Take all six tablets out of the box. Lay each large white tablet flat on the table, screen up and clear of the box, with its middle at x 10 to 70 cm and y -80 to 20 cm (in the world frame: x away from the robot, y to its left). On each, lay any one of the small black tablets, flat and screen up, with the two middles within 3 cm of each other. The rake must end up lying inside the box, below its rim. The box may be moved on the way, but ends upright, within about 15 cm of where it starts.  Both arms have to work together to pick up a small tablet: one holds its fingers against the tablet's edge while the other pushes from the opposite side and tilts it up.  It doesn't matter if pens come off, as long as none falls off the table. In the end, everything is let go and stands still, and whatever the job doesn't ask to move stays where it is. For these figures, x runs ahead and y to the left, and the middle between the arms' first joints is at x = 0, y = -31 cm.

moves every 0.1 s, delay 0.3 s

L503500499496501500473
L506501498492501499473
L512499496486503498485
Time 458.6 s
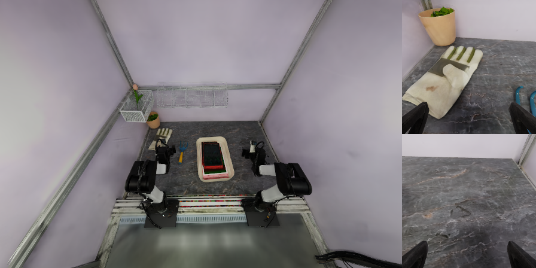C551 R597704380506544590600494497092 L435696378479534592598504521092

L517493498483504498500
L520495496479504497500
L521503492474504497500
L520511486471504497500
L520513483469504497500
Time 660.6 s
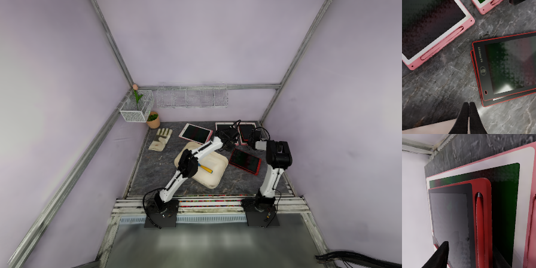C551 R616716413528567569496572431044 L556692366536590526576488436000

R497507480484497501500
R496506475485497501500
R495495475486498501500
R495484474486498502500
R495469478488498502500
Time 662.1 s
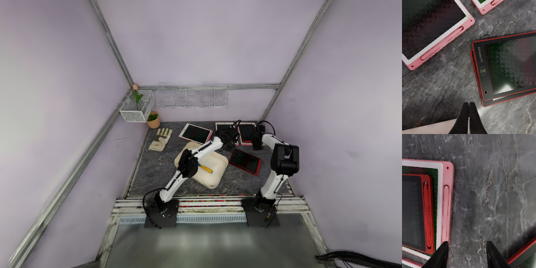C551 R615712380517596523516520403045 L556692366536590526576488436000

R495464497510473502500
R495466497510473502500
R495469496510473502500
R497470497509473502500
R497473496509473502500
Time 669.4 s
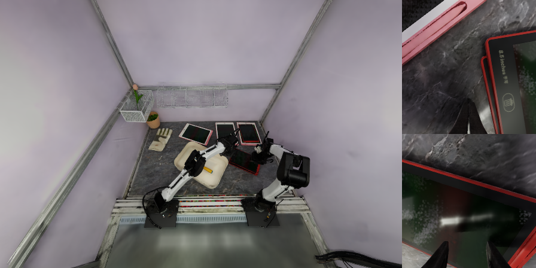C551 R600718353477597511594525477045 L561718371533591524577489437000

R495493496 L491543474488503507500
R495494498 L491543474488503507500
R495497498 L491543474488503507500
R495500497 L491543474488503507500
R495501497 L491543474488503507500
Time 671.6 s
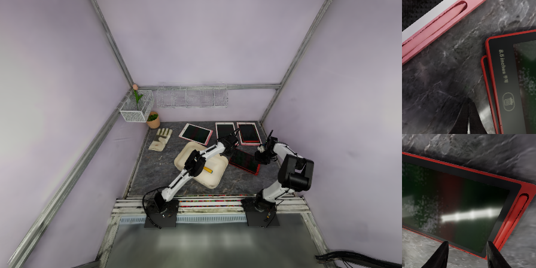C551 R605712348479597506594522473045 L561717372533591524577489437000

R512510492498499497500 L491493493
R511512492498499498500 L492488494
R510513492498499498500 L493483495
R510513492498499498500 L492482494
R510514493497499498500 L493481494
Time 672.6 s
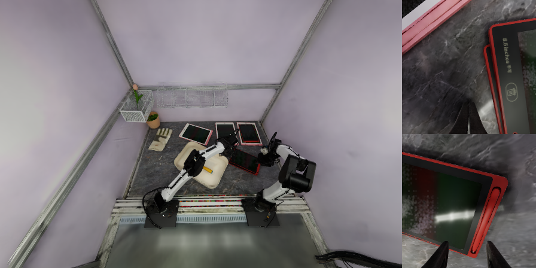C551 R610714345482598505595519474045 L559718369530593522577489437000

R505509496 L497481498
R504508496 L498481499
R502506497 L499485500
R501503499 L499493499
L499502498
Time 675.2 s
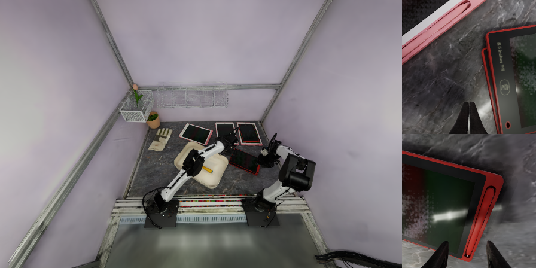C551 R611716344483598503595517473045 L559716370531592522578489438000

R500512503497515493500 L500504501
R500513501498510495500 L500506500500500500500
R500513498498505497500 L498511498499501501500
R499513496498503498500 L496515496498501503500
R490509503500500500500 L493524492496501505500
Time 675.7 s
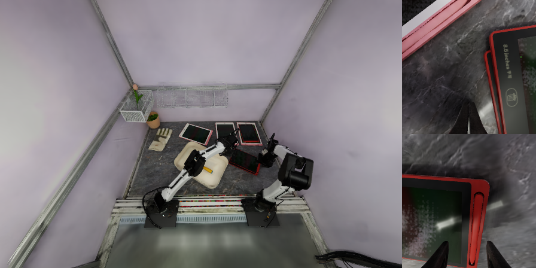C551 R612719346491600502589509456045 L560718371531592522578489438000

R480505509502499503500 L491532488495501506500
R477503511502495502500 L488538485493501508500
R477502510502493502500 L486545483491501509500
R479502509502488502500 L485545483491501510500
R479502508502483501500 L485545483491501509500
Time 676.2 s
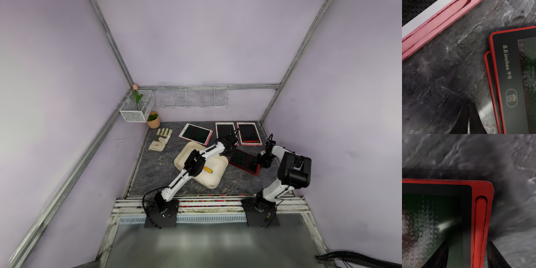C551 R608721347491600502589509456045 L560718371531592523578489438000

R488502504503484506500 L485545483491501509500
R495502499504487511500 L485545483491501509500
R498503498503491511500 L485545483491501509500
R497504498502494508500 L485545483491501509500
R492504500501494505500 L487544482491502509500
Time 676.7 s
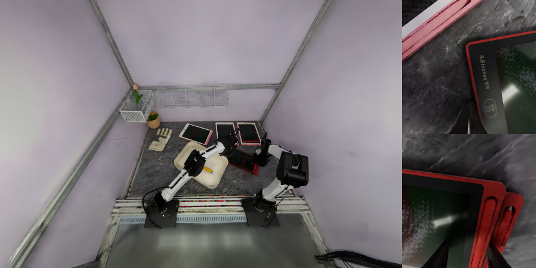C551 R605721348488599502594513468045 L560718371531592523578489438000

R490504503501495504500 L489544481491502508500
R487503506502496505500 L491543479491503508500
R485502508503496506500 L493543478491503507500
R482501510504496506500 L495542477490504506500
R480500512505496507500 L497542475490504506500
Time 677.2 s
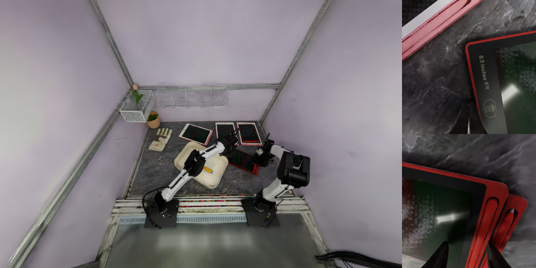C551 R605721348482598504594518471045 L560718371531592523578489438000

R480499512505496507500 L497542475490504506500
R481498512506496507500 L497542475490504506500
R481495512506496507500 L497542476490504506500
R481493513506496507500 L497542475490504506500
R481491513506496507500 L497542475490504506500
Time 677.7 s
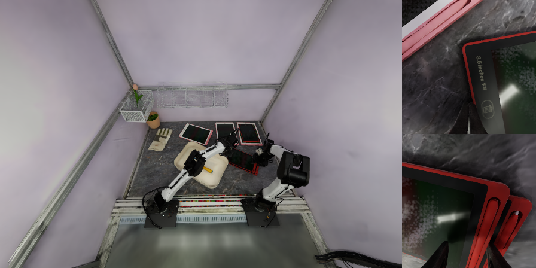C551 R604721349481598504594519472045 L560718371531592522578489438000

R481488513506496507500 L497542475490504506500
R482486513506497507500 L497542475490504506500
R483484513506497506500 L497542476490504506500
R483483513506497506500 L497542475490504506500
R483481513507497506500 L497542475490504506500
R483482513507496506500 L497542475490504506500
R483484513507496506500 L497542476490504506500
R483485513507496506500 L497542475490504506500
R483486513508496506500 L497542475491504506500
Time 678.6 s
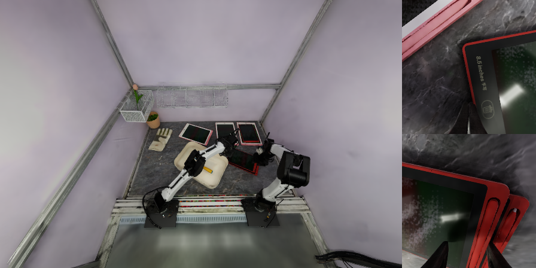C551 R604719349481598503594519472045 L560718371531592522578489438000

R483486513508496505500 L497542475490504506500
R483487513508496505500 L497542475490504506500
R483488512507497506500 L497542475491505506500
R483489512507497506500 L497542475491505506500
R483489512507497506500 L497542475491505506500
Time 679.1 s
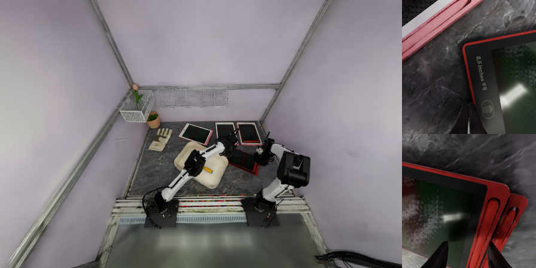C551 R604718349481598503594519472046 L560718371531592522578489438000

R483489512507497506500 L497542475490504506500
R483486518513497504500 L497542475490504506500
R483482524520498503500 L497542475490505506500
R482480522525498501500 L497542475491505506500
R480481519527498501500 L497542475491505506500
R480483517528498501500 L498542475491505506500
R480483517528497502500 L498542475491505506500
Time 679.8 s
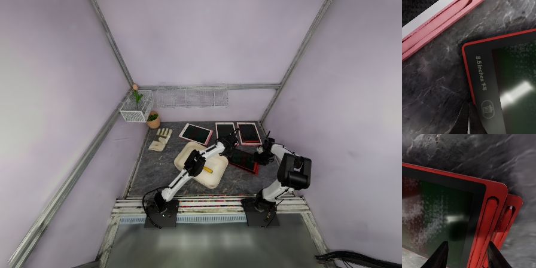C551 R604715350486598514595517473046 L560718371531592523578489439000

R481483518528497502500 L498542475491505506500
R481482519529496501500 L498542475491505506500
R481481520529496501500 L498542475490505506500
R481481519530496501500 L498542475491505506500
R481480520529496501500 L498542475491505506500
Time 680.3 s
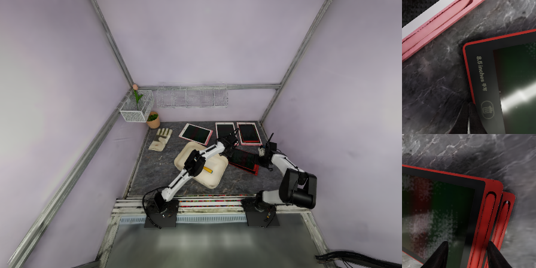C551 R603712350493593535595517474046 L560718371531592523578489439000

R482480519529496500500 L498542474491505506500
R482479520526499501500 L498542474491505506500
R482479520523502501500 L498542474490505505500
R482477522518509503500 L498542474490505506500
R482476523514514505500 L498542474490505505500
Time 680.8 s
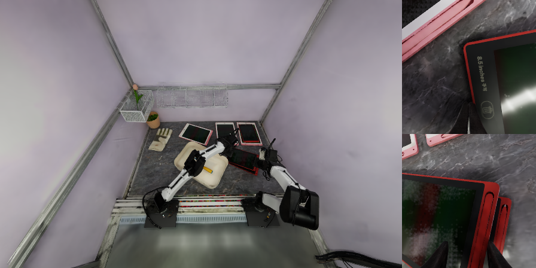C551 R603710351502582557595516474046 L560718371531592523578489439000

R483478522511518507500 L499542473490505505500
R484478521509520508500 L501542471490506505500
R482475520504514513500 L501542470490506505500
R479474518499507518500 L501542470490506505500
R477472516495501522500 L501542470490506505500
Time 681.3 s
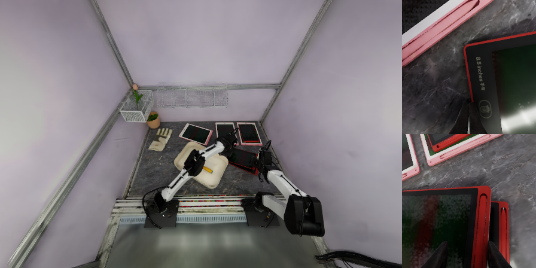C551 R601707353517578560590513457046 L559718372531592523579489439000

R475473513493496525500 L501542469490506505500
R476479510493492527500 L502542469489506505500
R478485505494490528500 L502542469489506505500
R480491503495489527500 L501542469489506505500
R481492503496487526500 L501542469489506505500
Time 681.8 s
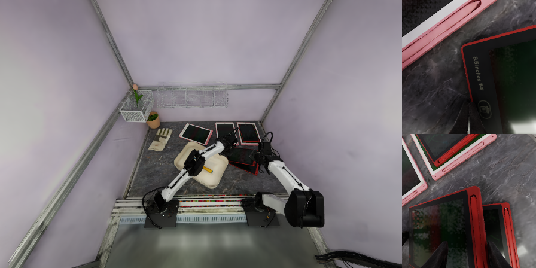C551 R599697358509585552582523448046 L559718373530592524579490439000

R482493505500486525500 L501542469489506505500
R482494506504486525500 L502542469489506505500
R481494508508487524500 L502542469489506505500
R481492510510487524500 L501542469489506505500
R483492511513490524500 L501542469489506505500
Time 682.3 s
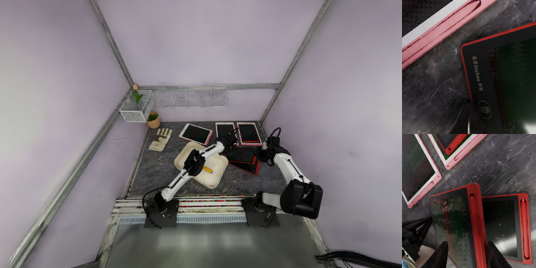C551 R597695358481587546576542451046 L559718373530592524579490439000

R487492511516493523500 L501542469489506505500
R490494509516496522500 L501542469489506505500
R490496506515497521500 L501542469489506505500
R493496506512498515500 L501542469489506505500
R496496506509499509500 L501542469489506505500
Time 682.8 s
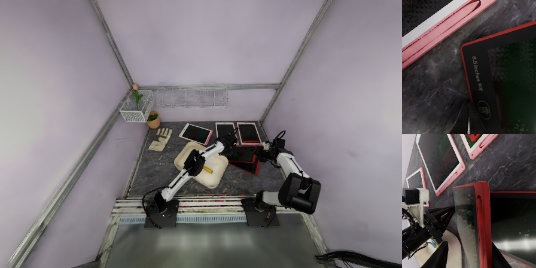C551 R592693360454572552563568462046 L559718373531592524579489439000

R498496506506499505500 L501542469489506505500
R500498504504500503500 L501542469489506506500
R501500503503500502500 L501542469489506506500
R502501502 L501542469489506506500
R501502501 L500542469490506506500
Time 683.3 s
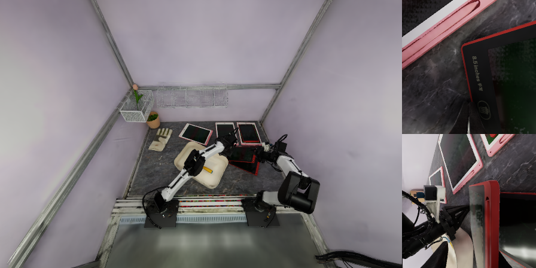C551 R589691361444561556555578470046 L559718373531592524579489439000

R501502500 L500542469489506506500
L500542469489506506500
L500542469489506506500
L500542469490506506500
R502504499499500500460 L497531479493504505500
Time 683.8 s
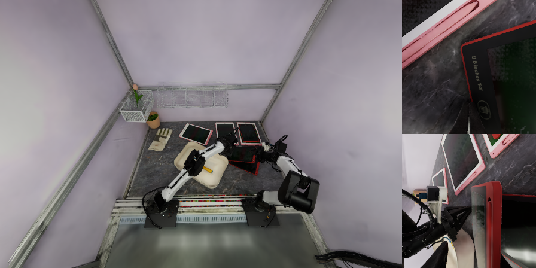C551 R589692362444559558554579471046 L559718372531592524579489439000

R504507498499500500460 L494520490496502504500
R503506498499500499476 L494519490497502504500
R502506497500500500494 L499505492498502502500
R502508496 L502491494500502500500
R502508496 L503490494
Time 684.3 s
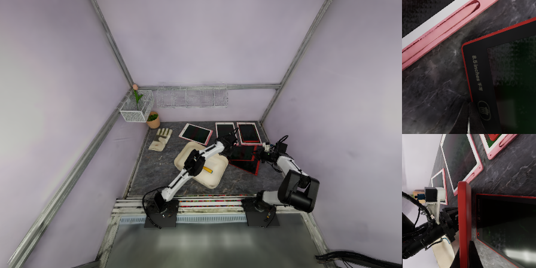C551 R591693362444559558553579471005 L559718373531592524579489439000

R502507497 L502475494501502498500
R502507497 L503460495503502495500
R502507497 L503459495504502495500
R503501500502500501496 L500446493505502494500
R504495504505501504496 L497437491506502493500
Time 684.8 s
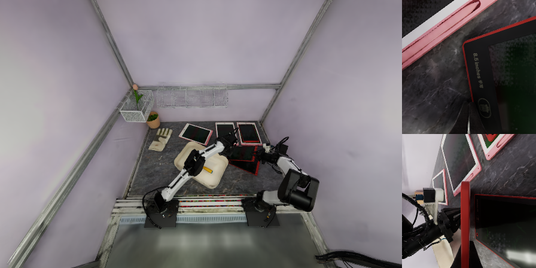C551 R591694361443557559552581472005 L559718372531592523579489439000

R504490507507502505496 L495436489506502493500
R502484513509504506496 L493440487506502493500
R499480518511506507496 L491448486506502493500
R499478520512508508496 L489455485506502494500
R499475522513509507496 L489458485506502494500
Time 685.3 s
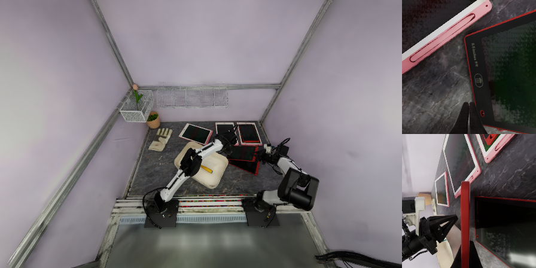C551 R593694363443552564547584473005 L555702369534590526578488439000

R496472525514511506496 L489458485506502493500
R493471528514513504496 L487460483506502493500
R494472529513515503496 L485461482506502494500
R498472531512518502496 L485462482506502494500
R500474531511520502496 L484465482506502494500
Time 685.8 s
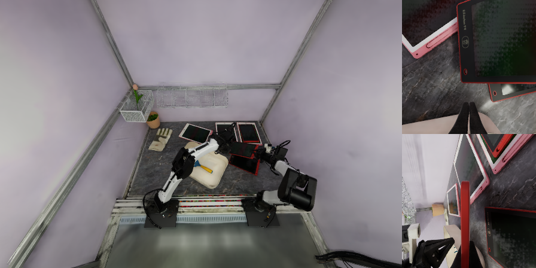C551 R590692369447542574534590473005 L547694362536589527578487439000

R499477530510520501496 L482469481506502494500
R499479529510521501496 L481472480505502495500
R499482530509521502496 L481473480505502495500
R495485535508525502496 L484475483505502495500
R491486541507529502496 L486478484505502495500
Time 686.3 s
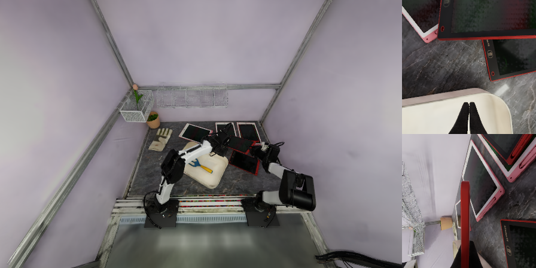C551 R586689377459537583527592472005 L539687355538588528578486438000

R497483534508525501496 L492481490505502495500
R500478538509528501496 L492483490505502496500
R500471544512530501496 L491483490504502496500
R499469541512526500496 L492484491504502496500
R494471539512526501496 L491482490504502496500
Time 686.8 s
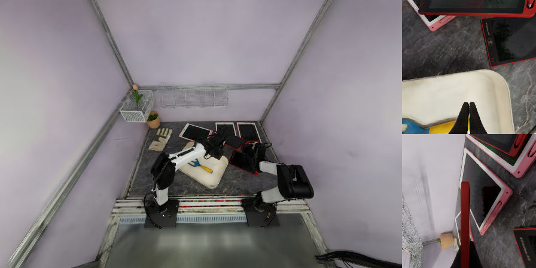C551 R579695386477541588519591463005 L533685350539587529577486438000

R495473539511529501496 L490483489505502496500
R499474536510526500496 L491484490504502496500
R493475535510526501496 L490484490504502496500
R493478535509528501496 L489485489504502496500
R496482530507526500496 L490487490504501497500
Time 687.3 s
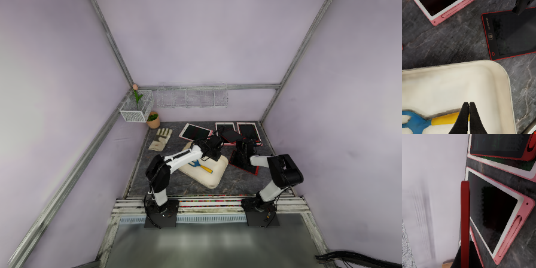C551 R571694399498538592512592462005 L529683346540587529577486438000

R489488528505523500496 L489487490504501497500
R490492526504522500496 L490486491504501497500
R489493527504521500496 L489488490504502497500
R493502520502515500496 L491488491504502497500
R501507511500511499496 L493489492504502497500
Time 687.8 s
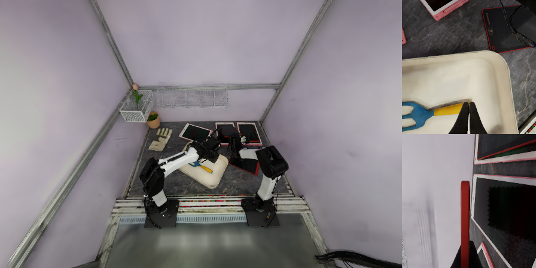C551 R565694412517536592504593463005 L525682342540587530577486438000

R506509507499508499496 L494489494503501497500
R506501506501507499496 L496490495503501497500
R504496508502505499496 L497490496503501497500
R503497508502504499496 L496490495503501497500
R502500508501504499496 L496490495503501497500
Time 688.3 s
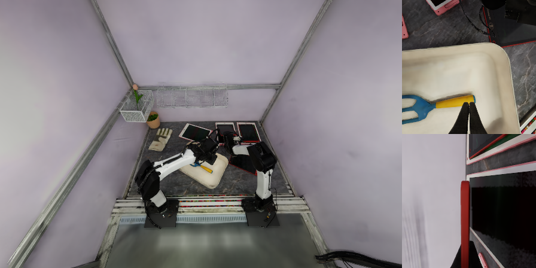C551 R562700415522540589502591459005 L522682341540586530577486438000

R503502507501504499496 L496490496503501497500
R503505506500504499496 L497490496503501497500
R503507506499503499496 L496491496503501497500
R503509505498503498496 L496491496503501497500
R504509504497502498496 L497490496503501497500
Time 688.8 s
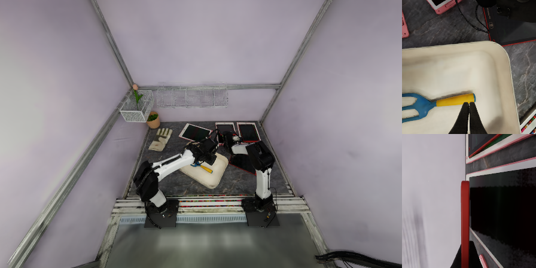C551 R562701417522539589501592460005 L522681340540586530577486438000

R504509502497502498496 L498490497504501497500
R504509501497503498496 L498490498503501497500
R504509500497503497496 L499491498503501497500
R504509500497503497496 L499490498503501497500
R504509500496503497496 L500491499503501498500
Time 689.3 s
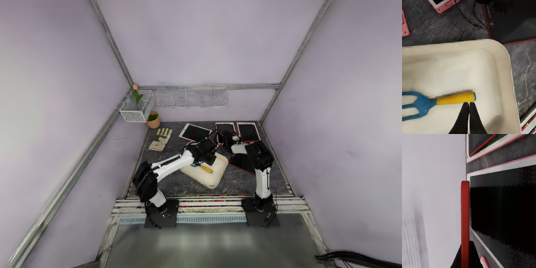C551 R561701418522538590500592461005 L521682339540587530577486438000

R504508499496502497496 L501494499502501498500
R505508498496502497496 L501498500
R505508496497502498496
R504508496497502498496
R504507497497502498496
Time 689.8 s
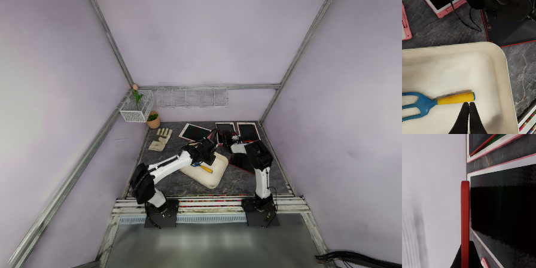C551 R561701419523538590500592461005 L520679339543585532576485437000

R504507497498502498496
R504506497498501498496
R503506497
R502505497
R502505497
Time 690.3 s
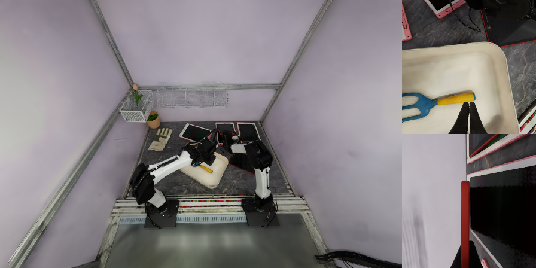C551 R562701419524538589500592461005 L521679339543585532576485437000

R502505497
R502505497
R501505497
R501505498
R501505498
R501504498
R501504498
R501504499
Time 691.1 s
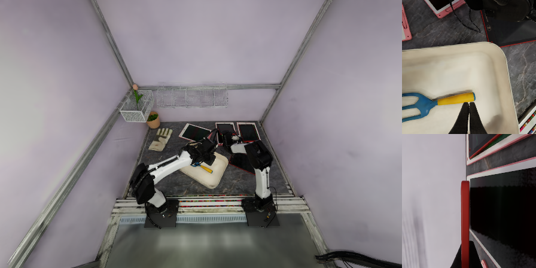C551 R562701419525538589501592461005 L521679339543585532576485437000

R501504499
R500504499
R500502500493500500540
R500501502488500500540
R498502503485500502526
R490487510491500507500
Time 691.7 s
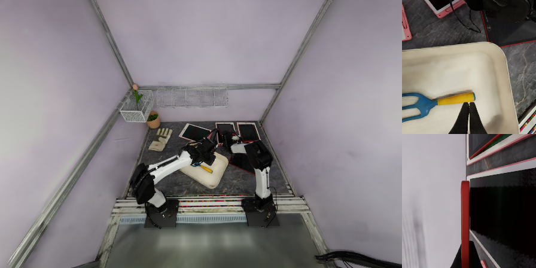C551 R564708416527547584505587450031 L521679339543585532576485437000

R485481511499500509500
R485487507504499509500
R486493505501499509500
R485499503495499508500
R485503500490499508500
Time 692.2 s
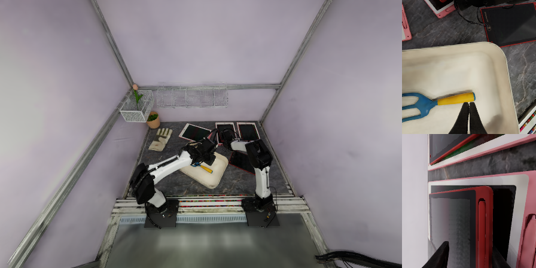C551 R566716412531563572506574433044 L521679339543585532576485437000

R486506498487498507500
R486507496487498507500
R485507494487498507500
R486506488487498507500
R486505483488498507500
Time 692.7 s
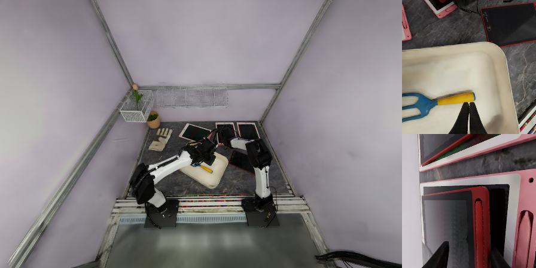C551 R566716411531571563503566425044 L521679339543585532576485437000

R486494482488498507500
R487483481488497506500
R487468482489497506500
R486453488493498507500
R485451499499499508500
